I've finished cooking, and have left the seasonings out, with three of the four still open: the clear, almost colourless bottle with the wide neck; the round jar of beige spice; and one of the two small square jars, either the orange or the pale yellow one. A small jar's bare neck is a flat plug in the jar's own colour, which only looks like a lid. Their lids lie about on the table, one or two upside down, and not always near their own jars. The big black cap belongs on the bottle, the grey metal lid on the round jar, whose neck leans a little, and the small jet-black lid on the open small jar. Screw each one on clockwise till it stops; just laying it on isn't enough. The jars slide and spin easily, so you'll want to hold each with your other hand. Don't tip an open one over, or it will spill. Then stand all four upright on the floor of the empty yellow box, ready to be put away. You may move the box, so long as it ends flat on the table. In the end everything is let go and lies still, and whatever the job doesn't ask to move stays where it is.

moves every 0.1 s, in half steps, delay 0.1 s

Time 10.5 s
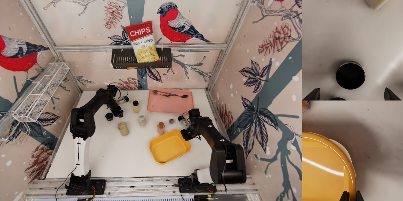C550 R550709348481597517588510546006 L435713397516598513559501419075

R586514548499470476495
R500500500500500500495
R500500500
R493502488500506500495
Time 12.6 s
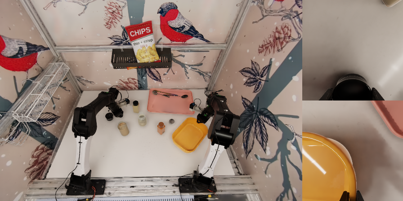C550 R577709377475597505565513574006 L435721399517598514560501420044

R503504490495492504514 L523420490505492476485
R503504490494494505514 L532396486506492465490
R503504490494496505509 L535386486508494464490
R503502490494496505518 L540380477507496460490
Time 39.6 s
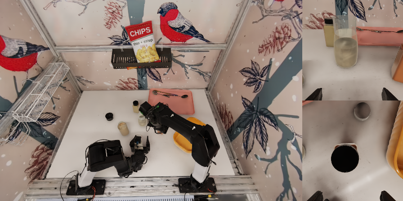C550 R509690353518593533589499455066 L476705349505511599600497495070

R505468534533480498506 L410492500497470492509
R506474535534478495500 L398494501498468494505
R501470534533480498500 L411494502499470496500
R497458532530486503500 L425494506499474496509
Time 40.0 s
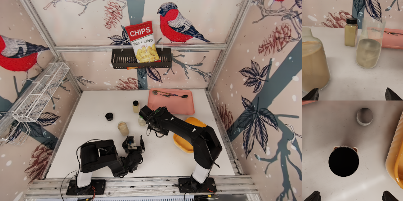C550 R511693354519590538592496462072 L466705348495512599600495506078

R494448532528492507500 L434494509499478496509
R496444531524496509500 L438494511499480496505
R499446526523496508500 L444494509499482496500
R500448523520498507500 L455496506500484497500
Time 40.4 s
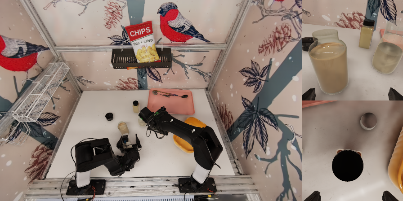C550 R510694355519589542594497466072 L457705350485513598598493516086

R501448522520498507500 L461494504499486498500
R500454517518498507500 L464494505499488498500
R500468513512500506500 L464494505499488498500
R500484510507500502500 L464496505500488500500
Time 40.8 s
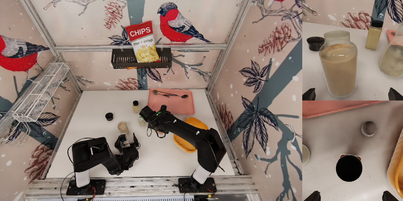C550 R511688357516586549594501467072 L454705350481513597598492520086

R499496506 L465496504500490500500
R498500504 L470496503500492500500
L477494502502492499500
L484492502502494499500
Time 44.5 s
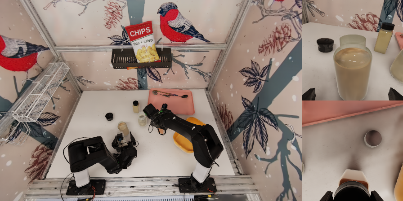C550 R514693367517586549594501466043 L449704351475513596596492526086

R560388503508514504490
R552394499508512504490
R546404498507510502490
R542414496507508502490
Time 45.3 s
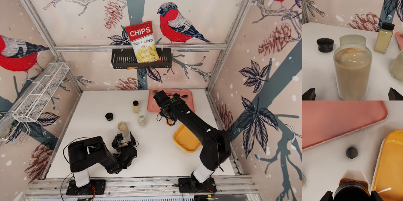C550 R528674369522585548589503455043 L449704351475513596596492526086

R553428488507510502490
R564432479507512502490
R574436475506512501490
R583448470506512501490
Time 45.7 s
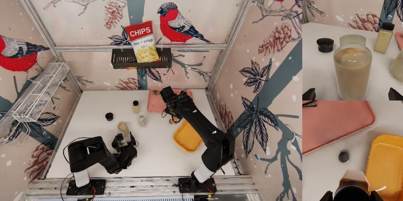C550 R537669368525585546586503449043 L449704351475513596596492526086

R583460468504512499490
R573472468503510498490
R556494471499508498490
R540506480499506498490
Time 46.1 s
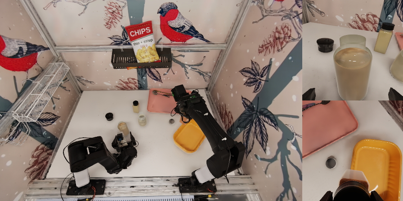C550 R550666364529585544582502443043 L449704351475513596596492526086

R529510486
R522504493506504501490
R518494497510504503490
R516486501511504502490
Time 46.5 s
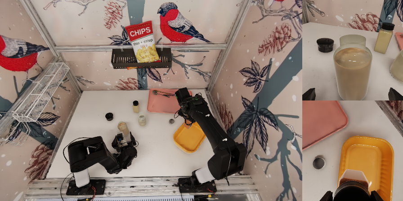C550 R554672362531587539580498441043 L449704351475513596596492526086

R516486501511504502490
R514488499510504503490
R514488499508504501490
R512486499510502503490
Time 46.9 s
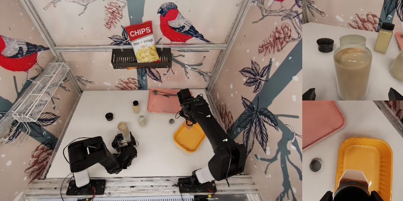C550 R556673362532587538579498439043 L449704351475513596596492526086

R507482500511502502490
R504480499511502502490
R503476500511500502490
R501476502511500502490
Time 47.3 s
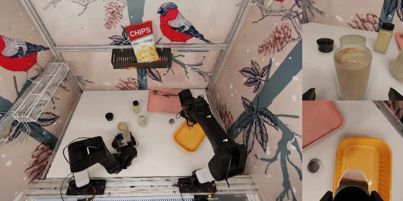C550 R557674362532587538579498439043 L449704351475513596596492526086

R502476499510500500490
R502476499508502501490
R502480499508502501490
R503486500
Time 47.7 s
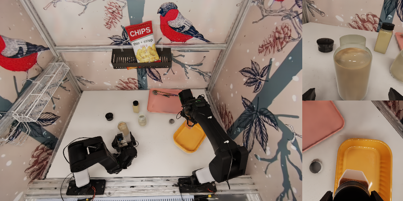C550 R557672362531586541579500439043 L449704351475513596596492526086

R501490502
R501494502
R500496503
R500496503
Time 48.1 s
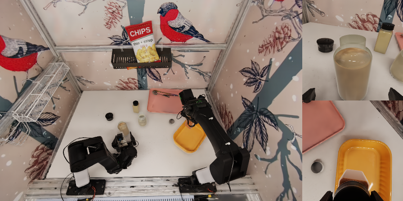C550 R557671362531585542579501439043 L449704351475513596596492526086

R502496503
R502496503
R502496503
R500498503
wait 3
R503522500 L497514522502496499500
R506544501 L492526546504492499500
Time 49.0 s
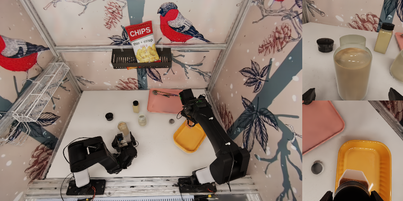C550 R557671362531585543579502438043 L448704351475513596596491526086

R506566498 L490536560506488501500
R506578495 L500534563506490501500
R504574499 L508518551508496497500
R502570503 L510512540506498498500
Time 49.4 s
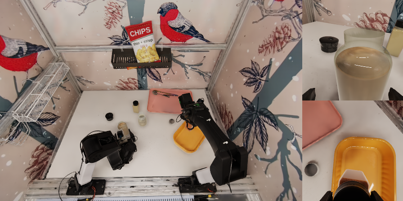C550 R558682361532586541578500438043 L445710360466511594593491535086

R501570504 L510508523
R501570504 L510508513
R500564503 L509506506500504503493
R500560503 L508510504498504504493
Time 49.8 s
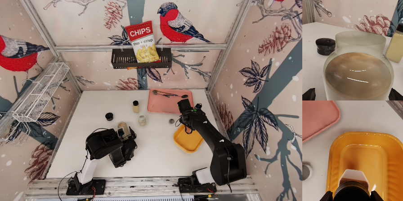C550 R558691362532585541578501437043 L445710363466510593593489535085

R500548503 L506512505498502504484
R500542500 L505514504496502505488
R500532497 L505512504498502504472
R501528494 L502506503498502501478
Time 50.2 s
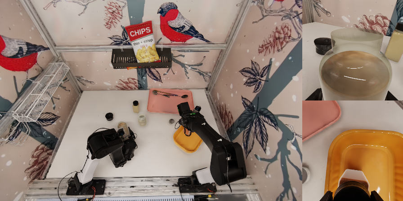C550 R558696363532584544578503437043 L446711363467510594593490534063

R501526492493496500490 L524500495498508501485
R503526490492496499490 L546496488498516501485
R502524489492498499490 L573494480498526501485
R497516492493498500490 L592492473498534501490
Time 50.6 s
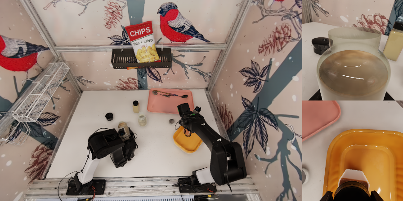C550 R559698362532584543578502438043 L450711363471510595595490530063

R496508495 L580492477500528500490
R498506497497498502516 L580490477500528500490
R495506496497498502516 L580488477502528499490
R496504495498498501513 L572488479502524499490
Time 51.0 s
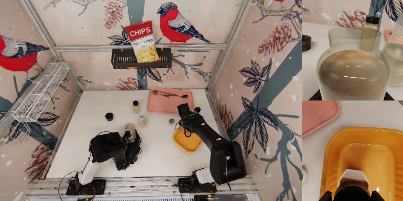C550 R558698362532585543579502438057 L462711360486511598598492515063

R498502497498500501516 L580488477503526498490
R500500497500500500515 L585488476503528498490
R499498498500500500508 L574488479502524496490
R499486496 L581488474502528496490
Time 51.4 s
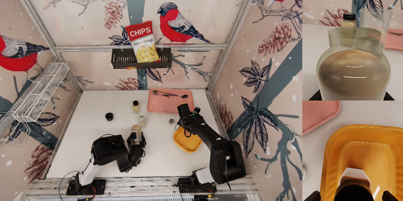C550 R558699362531585542579502438072 L472711357497511599600493504063

R498474494 L585488474502530496490
R498472494 L576488478502526496490
R495450494 L584488475502528496490
R492432496 L588490471502530496490
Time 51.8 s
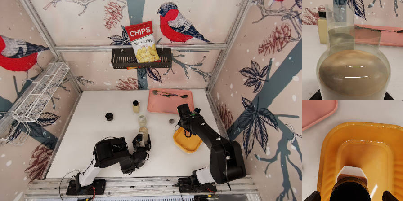C550 R558698361532586540579499438072 L484711354512511599599493489063

R492432496506502501500 L578490474502526496490
R486420495503500500500 L583492470502528496490
R484412492498498501500 L587492470502530496490
R485420494 L578492474502526496490
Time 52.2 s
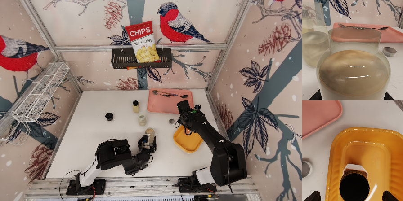C550 R556688361530586542580501440072 L496711351524511597597492477063

R473438510490492503500 L574494472502526496490
R460460523478486504500 L568496471502526499490
R450470533475482506500 L564498475502524499490
R443492538475480506500 L558498474502522499490
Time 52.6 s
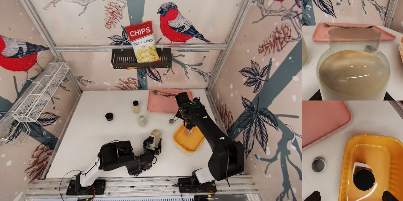C550 R552680366527588540582501443072 L504711349533510594594491468063

R442510536473478508500 L552500476500520500490
R440520537472476509500 L546502475500518500490
R445538536471476512500 L536502478500514500490
R451552532472476513500 L526502481500510500490
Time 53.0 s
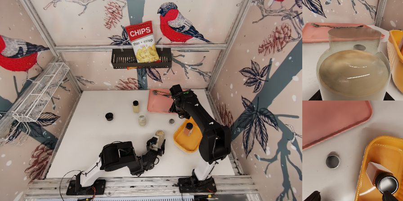C550 R542683376519593530588498452072 L511711348540509591591491460063

R456560528472476513500 L518502484500508500490
R469540518480482510500 L515502484500506500490
R472542519483482510500 L515502484500506500490
R477546520483484510500 L514502485500506500490
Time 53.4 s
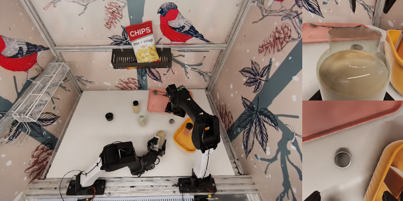C550 R536693380511597520592497462072 L511711347541509591591491459063

R476556525481482512500 L512502486
R481552522483486510500 L507502492
R487544512486488511500 L503502498
R492530509493490510500
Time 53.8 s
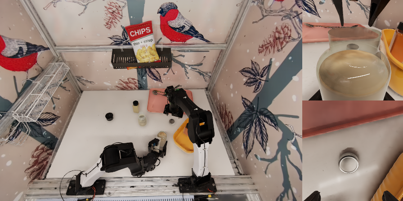C550 R534704382506599509595497469072 L513711346543509590590491457063

R496526511494492509500
R499526508493492508500
R500530503492494506500
R498528501494494505500
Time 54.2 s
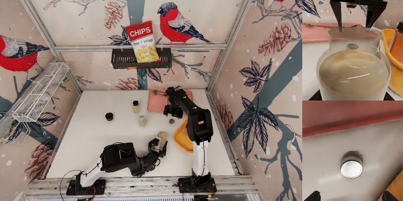C550 R533707383503600508596499472072 L513711346543509590590491457063

R498522501494494505500
R500524497494496505500
R502528496492496503500
R502526496492496503500
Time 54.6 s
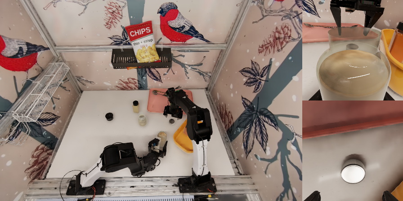C550 R533710384500600506597501474072 L513711346544509590590491457063

R501520494494498502500
R501514494494498502500
R501510494
R502508496
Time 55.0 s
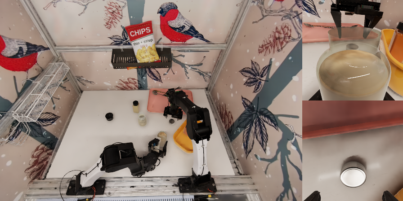C550 R533711384500600505597502476072 L513711346544509590590491457063

R502508496
R502508496
R502506496
R502502496
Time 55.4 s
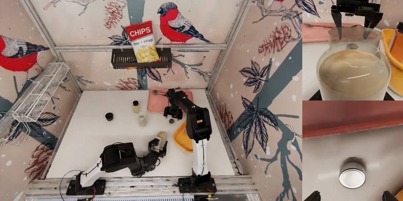C550 R533712384500600504597501476072 L513711346544509590590491457063

hold
R500496497
R500498497
hold
hold
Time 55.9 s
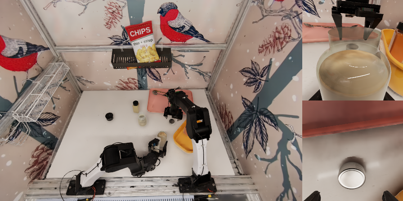C550 R533713383500600503597501476072 L513711346544509590590491457063

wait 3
R498520504
R499544506
R499554506
R500560503
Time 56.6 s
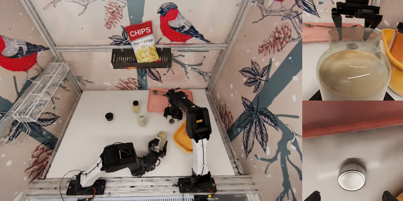C550 R533715383500600503597501476072 L513711346544509590590491457063

R501542504
R499524508
R500512507503500500490
R500510503503500500490
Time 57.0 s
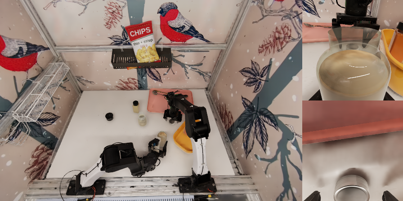C550 R533720383500600502597501476068 L513711346544509590590491457063

R500510500502500499480
R500510500502500499486
R500510500500500500470
R499508498500500500477
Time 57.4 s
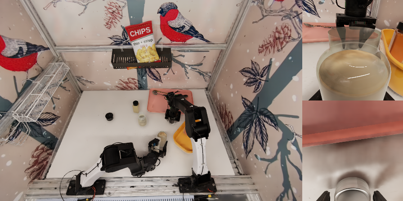C550 R533721384500600503597501476040 L513711346544509590590491457063

R499490498500500500487
R500474497500500500487
R500474497500500500487
R500474497
R499474498
R499474498
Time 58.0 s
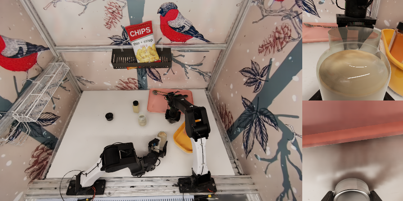C550 R533721383500600502597500476040 L513711346544509590590491457063

R498476501500452500490
R500482503503404500490
R498486504503366500490
R500490503503346500490
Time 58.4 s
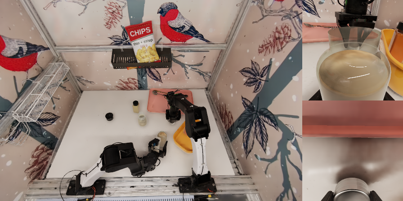C550 R533719383499600501600500507040 L513711346544509590590491457063

R500490503503334500490
R498490504503330500490
R494464485503360500490
R488440467500392500490
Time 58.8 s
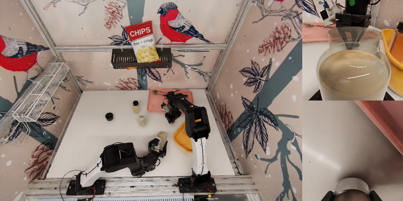C550 R533719383498600499567502574040 L513711346544509590590491457063

R484414449500416500490
R481402434500426500490
R479406426496432498490
R484416419493436498490
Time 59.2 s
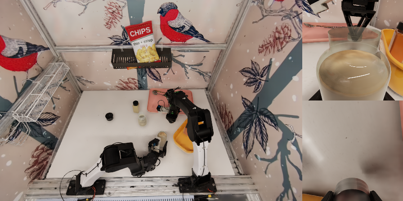C550 R529704377497600501535500594040 L513711346544509590590491457063

R489428418489442496490
R491432424489446496490
R490436430492452496490
R489438436495454496490
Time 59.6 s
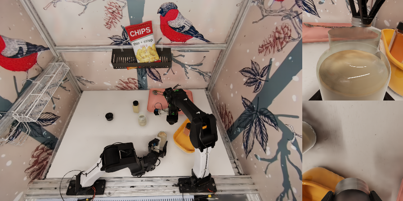C550 R527694367499600496509504600040 L513711346544509590590491457063

R486444441496458498490
R485452444497462500490
R479464446497464500490
R474474445496466498490
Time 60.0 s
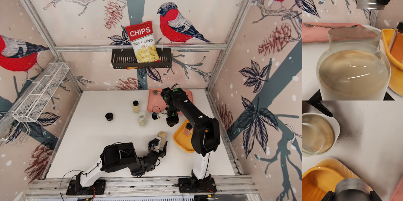C550 R524687359500600495490505599040 L513711346544509590590491457063

R467488442493468498490
R465500444492472496490
R473508450492478496490
R477510460492482496490
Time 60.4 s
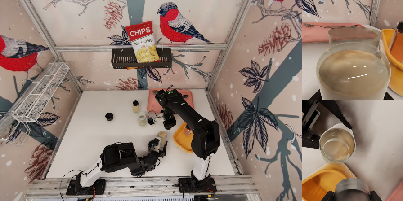C550 R517686352502600493475507597040 L513711346544509590590491457063

R480510467493486498490
R482508473493490498490
R485510474493490498490
R486512475493492498490
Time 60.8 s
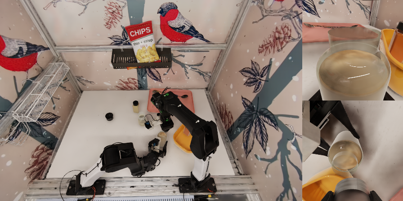C550 R514686349502600493470508595040 L513711346544509590590491457063

R488514477493492498490
R488516477492492496490
R488518477492492496490
R490518480492494496490
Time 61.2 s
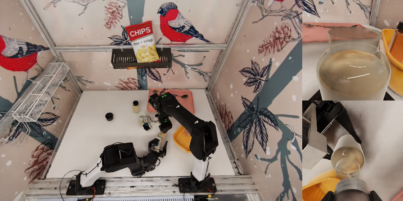C550 R512686348503600493466508594040 L513711346544509590590491457063

R495516484492496496490
R499518486492498496490
R500518487492498496490
R500518487492498496490
R500518487492500496490
